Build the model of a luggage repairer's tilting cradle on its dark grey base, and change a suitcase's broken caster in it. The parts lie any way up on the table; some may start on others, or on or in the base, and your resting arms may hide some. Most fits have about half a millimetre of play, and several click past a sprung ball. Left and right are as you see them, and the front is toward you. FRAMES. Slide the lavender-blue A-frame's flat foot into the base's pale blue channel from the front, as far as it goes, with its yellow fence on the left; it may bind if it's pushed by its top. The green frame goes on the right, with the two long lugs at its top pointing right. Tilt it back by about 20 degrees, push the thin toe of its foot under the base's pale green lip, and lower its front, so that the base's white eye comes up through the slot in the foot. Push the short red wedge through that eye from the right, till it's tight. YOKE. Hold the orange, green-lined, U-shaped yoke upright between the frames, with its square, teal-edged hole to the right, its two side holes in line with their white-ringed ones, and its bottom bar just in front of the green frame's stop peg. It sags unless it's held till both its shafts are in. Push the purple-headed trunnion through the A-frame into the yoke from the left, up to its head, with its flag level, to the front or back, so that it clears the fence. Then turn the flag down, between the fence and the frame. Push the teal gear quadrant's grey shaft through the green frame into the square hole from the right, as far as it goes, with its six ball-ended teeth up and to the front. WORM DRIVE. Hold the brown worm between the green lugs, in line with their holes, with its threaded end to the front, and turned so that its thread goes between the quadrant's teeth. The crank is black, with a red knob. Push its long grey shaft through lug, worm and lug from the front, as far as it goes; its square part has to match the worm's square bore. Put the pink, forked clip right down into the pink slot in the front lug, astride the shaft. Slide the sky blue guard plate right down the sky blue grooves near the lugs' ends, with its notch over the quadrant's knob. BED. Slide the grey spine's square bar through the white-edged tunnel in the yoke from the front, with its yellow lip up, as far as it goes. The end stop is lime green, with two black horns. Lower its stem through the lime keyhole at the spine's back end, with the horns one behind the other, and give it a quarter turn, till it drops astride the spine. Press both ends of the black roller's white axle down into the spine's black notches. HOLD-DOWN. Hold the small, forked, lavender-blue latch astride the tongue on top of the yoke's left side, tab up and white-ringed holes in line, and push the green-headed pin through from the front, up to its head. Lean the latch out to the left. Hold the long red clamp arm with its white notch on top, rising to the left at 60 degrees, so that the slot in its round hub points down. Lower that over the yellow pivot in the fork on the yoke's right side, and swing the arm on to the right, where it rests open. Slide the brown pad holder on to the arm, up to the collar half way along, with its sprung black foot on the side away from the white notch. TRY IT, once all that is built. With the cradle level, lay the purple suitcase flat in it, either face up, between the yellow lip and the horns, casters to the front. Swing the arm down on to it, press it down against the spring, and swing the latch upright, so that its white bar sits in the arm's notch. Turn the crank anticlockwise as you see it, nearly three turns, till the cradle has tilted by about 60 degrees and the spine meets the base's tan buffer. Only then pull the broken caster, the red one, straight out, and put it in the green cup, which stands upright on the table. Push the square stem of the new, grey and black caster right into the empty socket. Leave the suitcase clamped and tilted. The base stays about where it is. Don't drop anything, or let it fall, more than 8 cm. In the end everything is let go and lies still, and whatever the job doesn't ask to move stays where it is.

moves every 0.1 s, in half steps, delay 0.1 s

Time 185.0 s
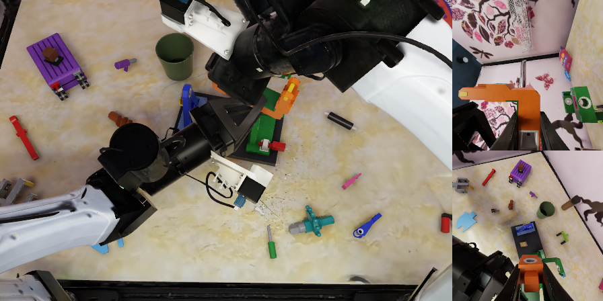C566 R500605327457579543550481585028 L517617320585486551503597523032

R500496500 L500510500
R498496500 L502510500
L502510500
R498496500 L487512492
L478514485
L471518478
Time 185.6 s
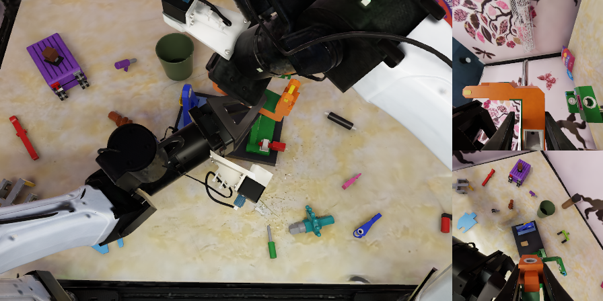C566 R500605327457579543550481584028 L517617319585485551503597524038

L478518483
L478518489
R501500504 L481518492
L477518491
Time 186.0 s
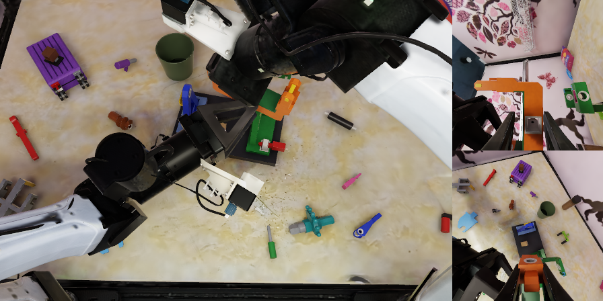C566 R500605327456579543549481585028 L513616317585484551503597524038

L479522491
L481528490495502505500
L481530490495502505500
L485532492493502505500
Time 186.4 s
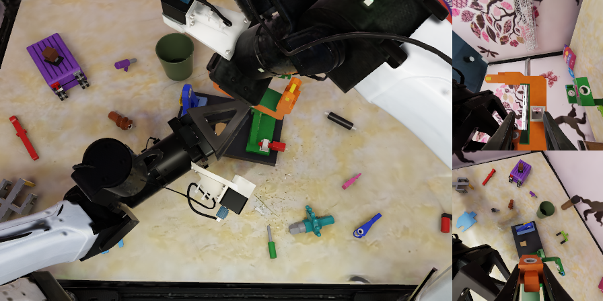C566 R500605327457579544549480585028 L510615315584483551504597526038

L489528495493500505500
L494526497493500505500
L496528499493500505500
L498530500493502507500
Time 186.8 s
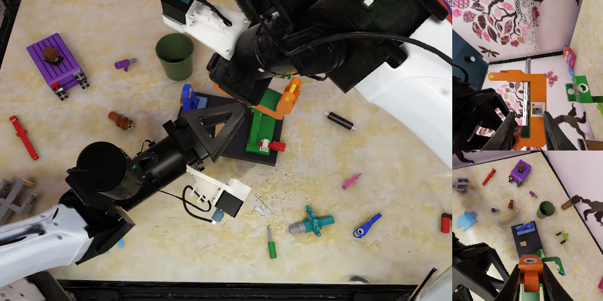C566 R500605327457579544549480585028 L509615314584482551505596526038

L498532500493502507500
L498528502493500505500
L500524502493500505500
L500516502494500503500
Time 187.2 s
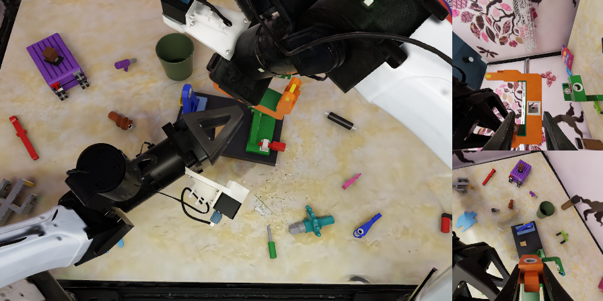C566 R500605327457579544549480585028 L509617314584484551504597525038

L502512502
L500510502
L500508502
L500506502
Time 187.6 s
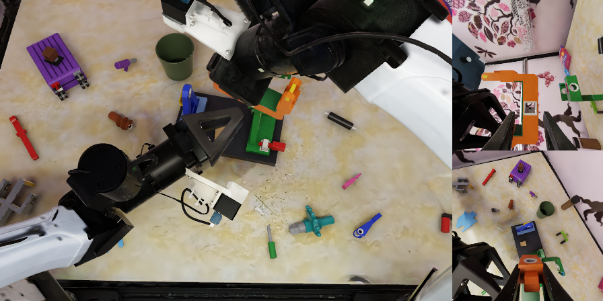C566 R500605327457579544549480585028 L509618314585485551503597523038

hold
hold
hold
hold
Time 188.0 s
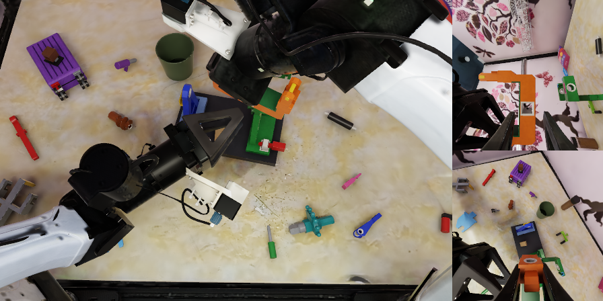C566 R500605327457579544549480585028 L509619314585486551502597522038

R510506501496494502490
R520510501492488503490
R545520504489484505490
R569528503485480508490
R594532494484478514490 L497504510485498494500
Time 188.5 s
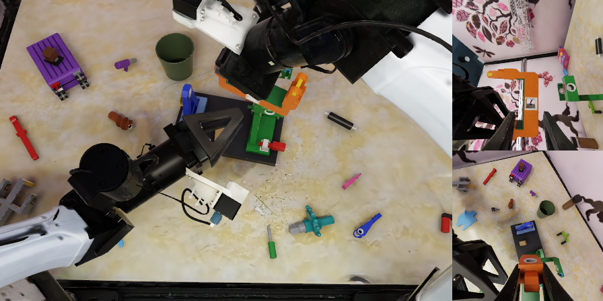C566 R504607329455580540547483587028 L509619314585486551502597522038

R603526487484474520490 L493510523468496488500
R604522475490474530490 L487518542447492477500
R599518467492472535490 L481522559434488470500
R595518454497472543490 L477518574422480460500
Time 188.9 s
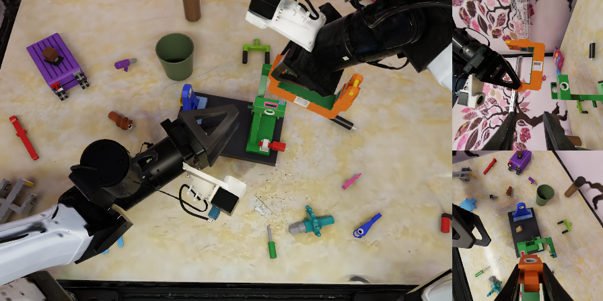C566 R525613331448579532546494589028 L507623318583490555507600507038

R590512446500474548490 L471512584413474453500
R586510434509478555490 L467504589410470445500
R584504429518482562490 L461502592410468443500
R573500424526488563490 L459500590414464441500
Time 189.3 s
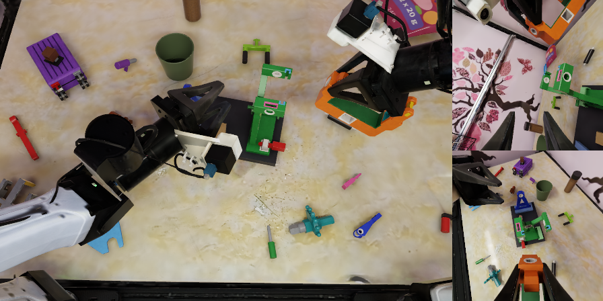C566 R546618326433567531544502590028 L502626330574499567529591469038

R561494428530494561490 L455498586415462438500
R540490434531496554490 L450496581419460436500
R529488442530498549490 L444496580421458434500
R516490452523500539490 L439496574425456431500
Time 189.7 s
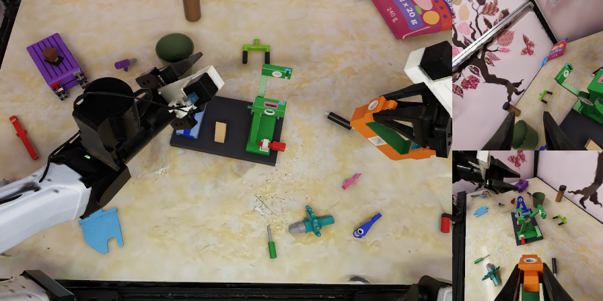C566 R561620318422546543548501587028 L495626342562508578560559446038

R509494461516502532490 L438498570427454431500
R496492470509498525490 L433496563432452428500
R489492477503496522490 L431494561434450426500
R486492482499494520490 L427490556440446425500
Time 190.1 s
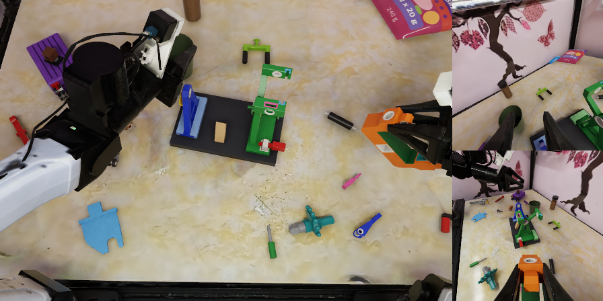C566 R565620314421536549551496586028 L485625353548519586585515450038

R486496482496496519490 L424486554444444425500
R488498481494496517490 L421486546452442422500
R488498481494496517490 L417490541458438421500
R490496483494496515490 L416500539462438420500
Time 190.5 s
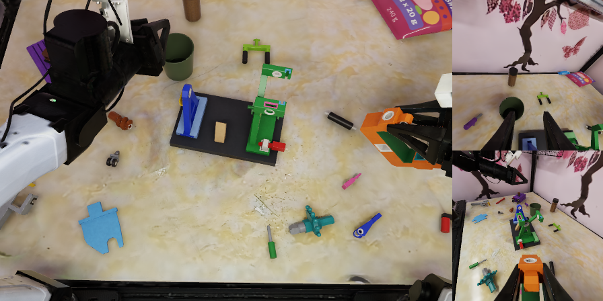C566 R564620314419533549551496586028 L474624361532528590593471476038

R490498487494498513490 L417506541463438420500
R493500491495498509490 L420522551470440423500
R497500494497500504490 L423538556474440425500
L436566555482450438500
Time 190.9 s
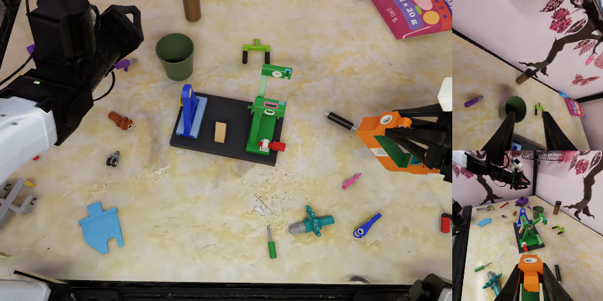C566 R563620312417529547549500587028 L462627367517537591576436512038

L448580551491458449500
L457590540499464458500
L459602525501466464500
L461600513502470469500
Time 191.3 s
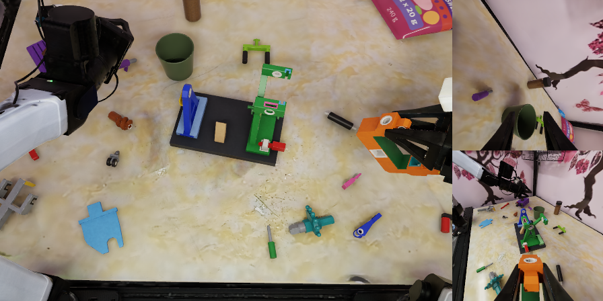C566 R563620312417529547549501587028 L453645374508545589553423535038

L461588507505472475500
L466566504507474479500
L468550502508478483500
L474536501507482489500
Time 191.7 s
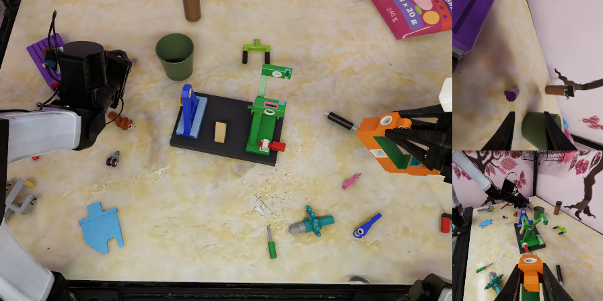C566 R563620311417529547550501587028 L448664372503550586537419546038

L475528497503486496500
L482512502504490499500
L488500504504492501500
L491494505506494503500
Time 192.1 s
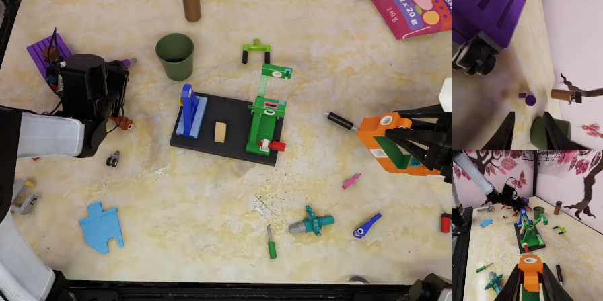C566 R563620311417529547550501587028 L446670371501551586530418548038

L491496505504496503500
L492496503505496505500
L492498503503496506500
L494500503503496506500
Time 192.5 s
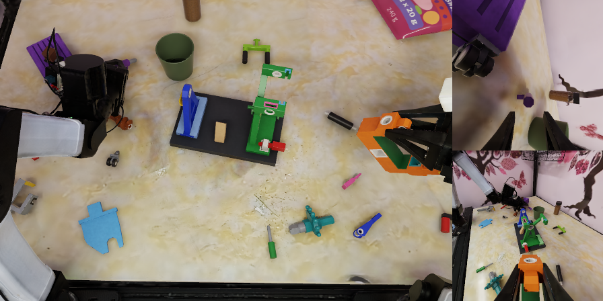C566 R563620311417529547550501587028 L445669371500549587529417547038

L496500501
hold
hold
hold
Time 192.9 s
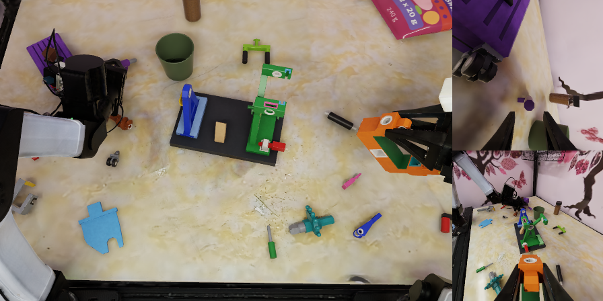C566 R563620311417529547550501587028 L444669372497549587530417547038

hold
hold
L505506511498506500500
L509510521500508498500
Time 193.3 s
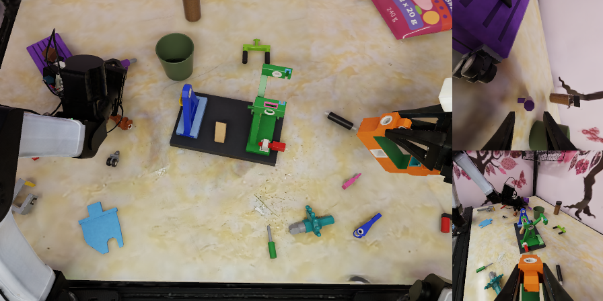C566 R563620311417529547550501587028 L444669372497549587531417547038

L514514528500510498500
L514502528501510496500
L510492529503506496500
L506488529505504495500
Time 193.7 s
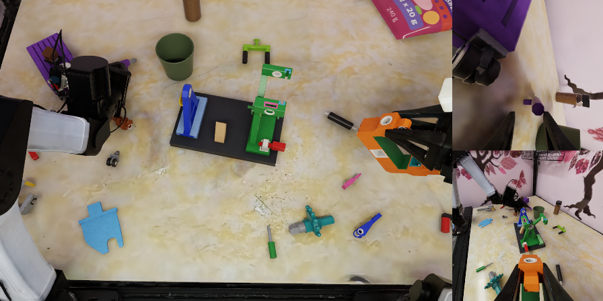C566 R563620311417529547550501587028 L445673373499551586533419548038

L504494530504502498500
L502498528
L502498528
L499494524
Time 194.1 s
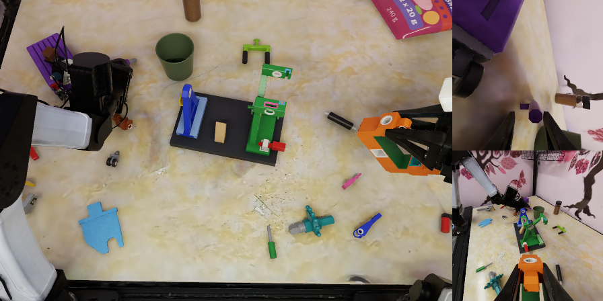C566 R563620312417529547550501587028 L446674376499550586533419548038

L501492520
L500490514
L502488514
L502488514
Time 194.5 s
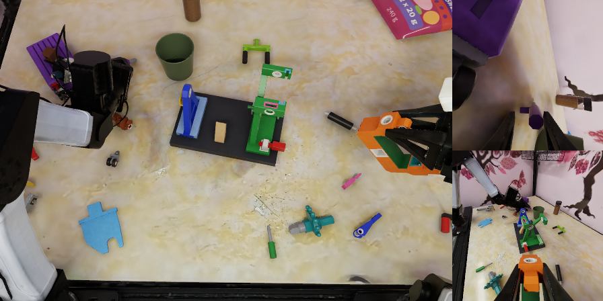C566 R563620312417529547550501587028 L446675377499551586533419548038

L502488514
L502492512
L501498506
hold
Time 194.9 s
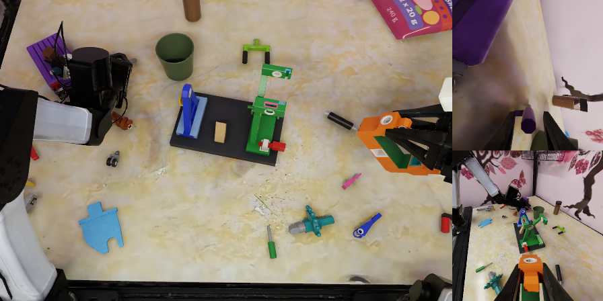C566 R563620312417529547550501587028 L446673379500549587532418547038

hold
hold
L500500500500500500462
L500500500500500500462
